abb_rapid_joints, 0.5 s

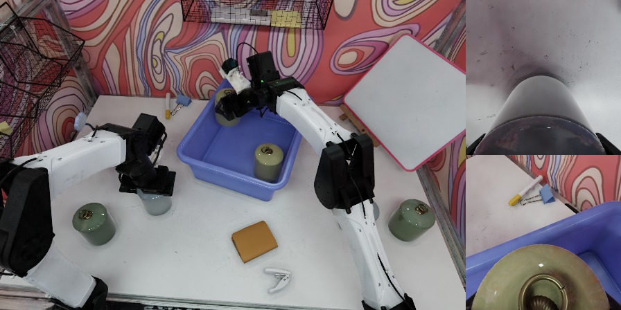R joints 28 145 140 -37 -18 -13, 560 49 154, 50 60 -62, 76 -65 -3, 80. L joints -15 90 60 -51 -2 -11, 294 232 67, 16 -1 -99, -5 -100 0, 80. Camera -123 -3 736, 64 4 -77, 6 -100 0
T_ROB_R: MoveAbsJ [27.9,144.6,139.7,-36.6,-18.4,-12.6], vmax, fine, tool0;
T_ROB_R: g_MoveTo 79.9;
T_ROB_L: MoveAbsJ [-14.8,90.3,60.4,-50.9,-2.0,-11.1], vmax, fine, tool0;
T_ROB_L: g_MoveTo 79.7;

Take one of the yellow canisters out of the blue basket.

T_ROB_R: MoveAbsJ [27.2,131.7,129.0,-26.6,-21.3,-11.1], vmax, fine, tool0;
T_ROB_R: g_MoveTo 66.1;
T_ROB_L: MoveAbsJ [-14.9,90.7,60.2,-50.8,-2.1,-11.3], vmax, fine, tool0;
T_ROB_L: g_MoveTo 66.0;
